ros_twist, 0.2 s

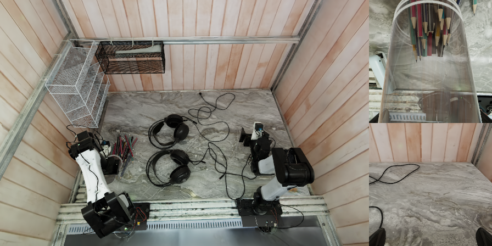R 366 -327 98, 97 -10 -21, -9 -100 3, 94. L 136 382 144, 2 2 -100, 2 -100 -2, 87. Camera -192 46 986, 57 -1 -82, -3 -100 0

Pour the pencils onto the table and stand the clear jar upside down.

right_twist: {linear: {x: 0.000, y: 0.000, z: 0.000}, angular: {x: 0.00, y: 0.00, z: 0.00}}
right_gripper: {position: 0.094}
left_twist: {linear: {x: -0.053, y: 0.016, z: 0.000}, angular: {x: 0.00, y: 0.09, z: -0.07}}
left_gripper: {position: 0.076}
